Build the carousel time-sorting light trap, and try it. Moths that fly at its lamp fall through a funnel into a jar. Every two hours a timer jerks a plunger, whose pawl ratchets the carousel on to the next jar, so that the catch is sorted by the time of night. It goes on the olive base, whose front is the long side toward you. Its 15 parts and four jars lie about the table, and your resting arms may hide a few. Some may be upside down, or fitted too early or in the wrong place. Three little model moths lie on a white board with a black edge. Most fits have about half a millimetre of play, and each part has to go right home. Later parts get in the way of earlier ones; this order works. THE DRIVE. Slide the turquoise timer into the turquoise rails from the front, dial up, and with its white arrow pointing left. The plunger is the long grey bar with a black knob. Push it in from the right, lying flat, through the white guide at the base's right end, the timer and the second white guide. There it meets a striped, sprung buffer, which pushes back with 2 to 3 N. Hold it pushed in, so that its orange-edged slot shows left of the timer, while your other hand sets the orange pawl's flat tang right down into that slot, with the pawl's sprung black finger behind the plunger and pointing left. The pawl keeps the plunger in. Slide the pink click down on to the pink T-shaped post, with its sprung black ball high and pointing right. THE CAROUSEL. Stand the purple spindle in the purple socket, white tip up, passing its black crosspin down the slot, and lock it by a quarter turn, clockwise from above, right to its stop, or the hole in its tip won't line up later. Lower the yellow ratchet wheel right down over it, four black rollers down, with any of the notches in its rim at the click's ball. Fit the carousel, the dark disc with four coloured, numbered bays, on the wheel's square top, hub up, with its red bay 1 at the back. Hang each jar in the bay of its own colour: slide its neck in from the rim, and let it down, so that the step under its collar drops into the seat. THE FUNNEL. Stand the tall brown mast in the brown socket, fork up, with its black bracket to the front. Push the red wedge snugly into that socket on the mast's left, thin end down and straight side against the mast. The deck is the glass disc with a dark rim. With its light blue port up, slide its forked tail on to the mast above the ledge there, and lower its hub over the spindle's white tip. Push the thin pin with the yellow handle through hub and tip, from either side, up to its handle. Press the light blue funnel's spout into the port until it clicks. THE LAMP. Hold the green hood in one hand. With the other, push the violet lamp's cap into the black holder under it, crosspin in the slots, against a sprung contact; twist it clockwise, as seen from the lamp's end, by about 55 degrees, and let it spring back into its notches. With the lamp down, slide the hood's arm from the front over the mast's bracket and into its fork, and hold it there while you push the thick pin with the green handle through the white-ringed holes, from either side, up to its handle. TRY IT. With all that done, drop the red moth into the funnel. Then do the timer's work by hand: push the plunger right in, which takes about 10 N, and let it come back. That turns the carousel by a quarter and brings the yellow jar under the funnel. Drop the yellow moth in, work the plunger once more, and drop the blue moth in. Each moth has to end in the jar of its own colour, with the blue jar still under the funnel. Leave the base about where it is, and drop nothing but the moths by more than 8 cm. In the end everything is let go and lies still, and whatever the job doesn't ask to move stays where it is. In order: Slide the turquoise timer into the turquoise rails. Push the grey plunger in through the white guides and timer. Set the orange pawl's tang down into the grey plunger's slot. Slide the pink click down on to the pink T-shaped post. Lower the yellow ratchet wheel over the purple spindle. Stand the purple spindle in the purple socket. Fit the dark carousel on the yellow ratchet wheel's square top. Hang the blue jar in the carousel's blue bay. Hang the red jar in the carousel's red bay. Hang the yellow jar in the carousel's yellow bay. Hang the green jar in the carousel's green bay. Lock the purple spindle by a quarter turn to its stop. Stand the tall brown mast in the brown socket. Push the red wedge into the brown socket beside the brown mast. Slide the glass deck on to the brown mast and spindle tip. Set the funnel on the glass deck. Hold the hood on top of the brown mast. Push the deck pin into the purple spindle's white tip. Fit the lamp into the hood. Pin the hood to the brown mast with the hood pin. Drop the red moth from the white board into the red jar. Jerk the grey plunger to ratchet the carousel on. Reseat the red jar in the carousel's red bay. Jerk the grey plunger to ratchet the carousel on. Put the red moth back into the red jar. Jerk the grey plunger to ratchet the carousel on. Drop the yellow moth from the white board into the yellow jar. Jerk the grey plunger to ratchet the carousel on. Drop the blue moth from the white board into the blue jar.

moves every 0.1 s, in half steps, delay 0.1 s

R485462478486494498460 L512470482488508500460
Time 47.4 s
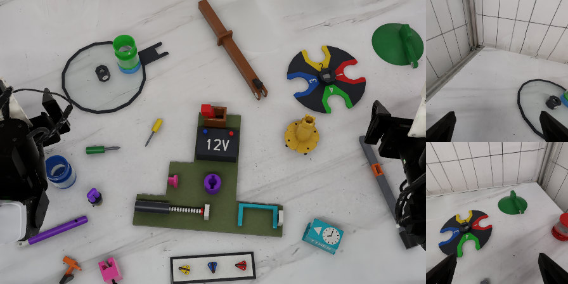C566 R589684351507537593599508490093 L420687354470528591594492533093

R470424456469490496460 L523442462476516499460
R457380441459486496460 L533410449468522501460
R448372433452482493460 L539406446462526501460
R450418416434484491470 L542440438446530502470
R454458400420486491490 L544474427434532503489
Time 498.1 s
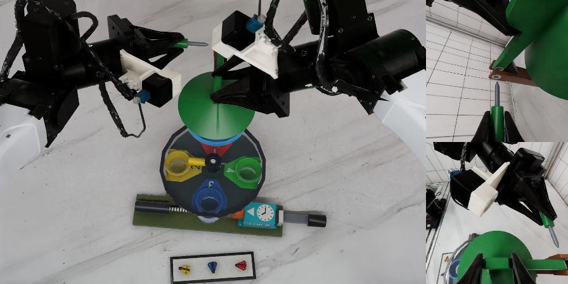C566 R506642335414550507509501600032 L492647357587525543496590456013

R501502508
hold
hold
hold
hold
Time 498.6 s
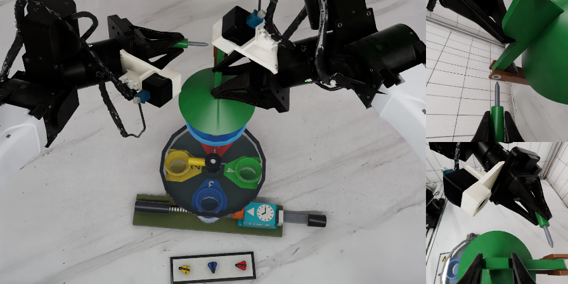C566 R506643336414550507508501600032 L492647357587525543496590456013

hold
L500500502
L502500502500502498490
hold
L504502499
L504502499
L506502501
L506504501
L506502501
L506504501
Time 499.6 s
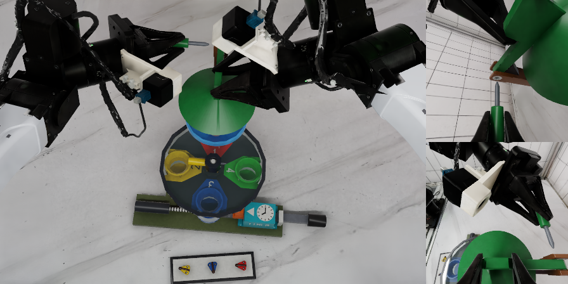C566 R506643336414550507508501600032 L493647356587525542496590456013

L504504501
L506504503
L505504503498502498490
L506504503
L505504503
L506508503
L506510503
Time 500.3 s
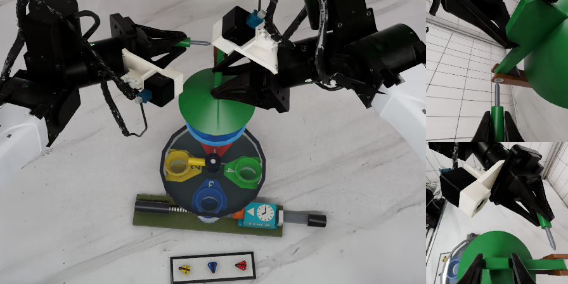C566 R506643336414550507508501600032 L494647356587524542496590457013

L506510503495502497490
L506508503
L506506503
L506506503
L506506503
L506506503498504498490
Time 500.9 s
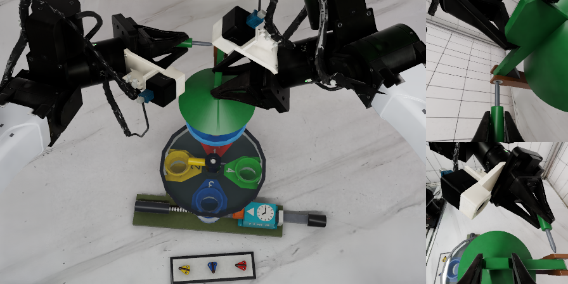C566 R506643336414550507508501600032 L494647357588524542496590456013

L506504501
L506502501
L506502499
L506502499
L508502499
L512502500
L518502499
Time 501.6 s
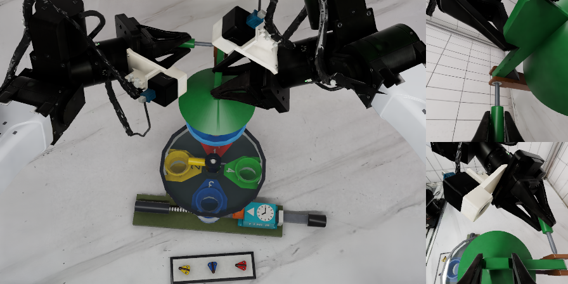C566 R506643336414550507508502600032 L495648356588524540495590456013

L518502501
L516500502
L517500504498498498490
L516500502
L518500501
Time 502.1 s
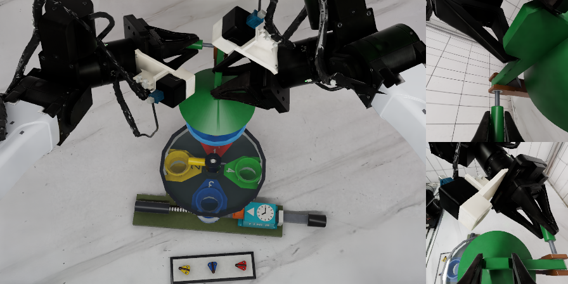C566 R506643336414550506508502600032 L499648356589524539495589456013

L518500501
L516500502
L518500501
L518500501
L519500503
